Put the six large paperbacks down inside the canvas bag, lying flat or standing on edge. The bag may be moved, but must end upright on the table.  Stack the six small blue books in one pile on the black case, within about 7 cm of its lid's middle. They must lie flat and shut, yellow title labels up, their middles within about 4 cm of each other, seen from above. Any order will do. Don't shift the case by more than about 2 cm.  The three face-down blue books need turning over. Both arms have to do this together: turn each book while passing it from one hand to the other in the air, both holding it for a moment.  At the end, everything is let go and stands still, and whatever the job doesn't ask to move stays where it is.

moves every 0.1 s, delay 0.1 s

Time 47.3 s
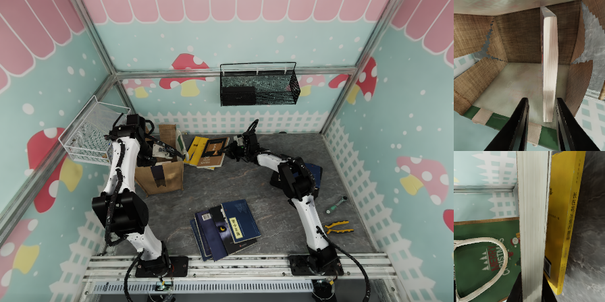C550 R491699413412538530537592489014 L418665371495595531516532406026

R521427457493499512490 L525450474530502502530
R518419456496498515490 L542464478528504500530
R515412457499498517490 L558478480523505497516
R514404458503497518490 L563483481521504496500
R513398460506497520490 L561485482520501495500
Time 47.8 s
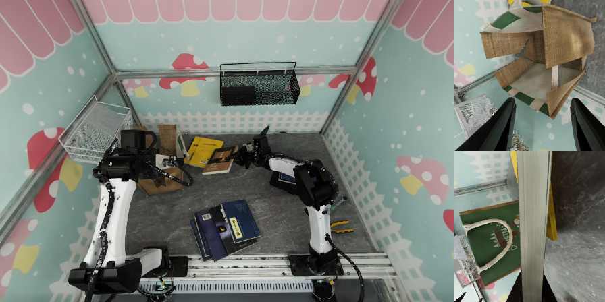C550 R501692396413542525533589468014 L435648356499577564507564423056

R514396460507497521490 L559485482520498494500
R515399459507497520490 L557483483521496493500
R515403457506497520490 L555481483521494493500
R509420469508497516490 L554481485522492492500
R503436482509496513490 L553480486523491491500
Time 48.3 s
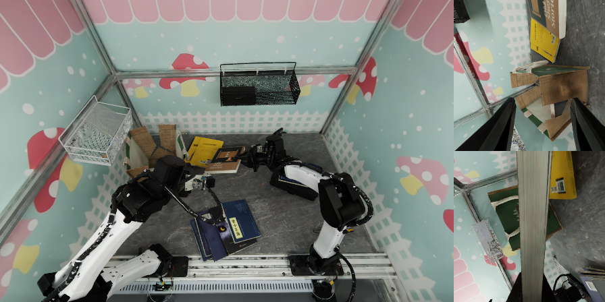C550 R509672381409531525521590462014 L467644343518561578498579439056

R499449493510496510490 L549485497525491490500
R498458496509497509490 L547489507526491489500
R499458496510497508490 L531498524524492489500
R499458496510497508490 L521500534523494488500
R499460496511497507490 L509491530518495489500
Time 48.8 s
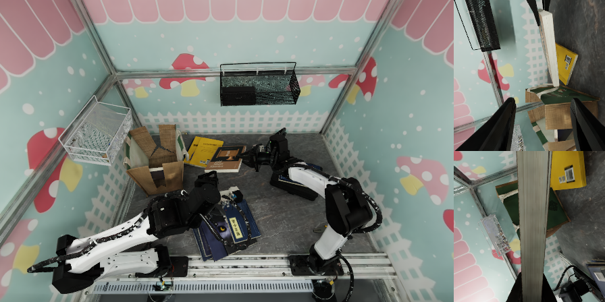C550 R509667378407528525517590461014 L487647339524542587498590457056

R499463497511498507490 L505480519514496490500
R498472499509498505490 L505472509510498490500
R499484502506499503490 L502479505507498493500
R499495503 L499486504504497495500
R500501504 L498490504503497496500
